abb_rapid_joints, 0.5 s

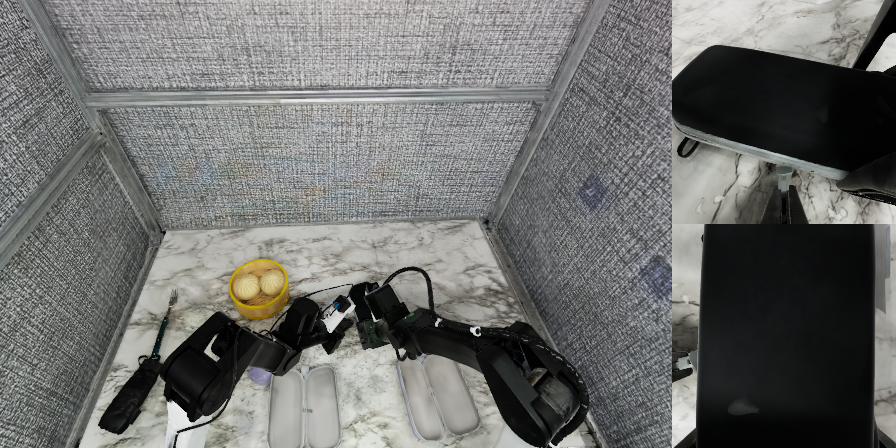R joints 31 102 55 -15 7 14, 350 -117 22, 46 13 -88, 27 -96 -1, 81. L joints -36 122 53 40 22 11, 370 -41 19, 43 -78 -45, -87 -49 1, 4. Camera -64 19 864, 69 -4 -72, -5 -100 1
T_ROB_R: MoveAbsJ [30.9,101.9,54.6,-14.7,7.0,14.0], vmax, fine, tool0;
T_ROB_R: g_MoveTo 81.4;
T_ROB_L: MoveAbsJ [-35.5,122.3,53.0,40.0,22.2,11.4], vmax, fine, tool0;
T_ROB_L: g_MoveTo 3.6;

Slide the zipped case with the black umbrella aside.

T_ROB_R: MoveAbsJ [26.9,94.9,60.7,-26.7,0.5,1.0], vmax, fine, tool0;
T_ROB_R: g_MoveTo 40.4;
T_ROB_L: MoveAbsJ [-30.0,116.4,63.1,20.0,33.4,19.9], vmax, fine, tool0;
T_ROB_L: g_MoveTo 0.0;
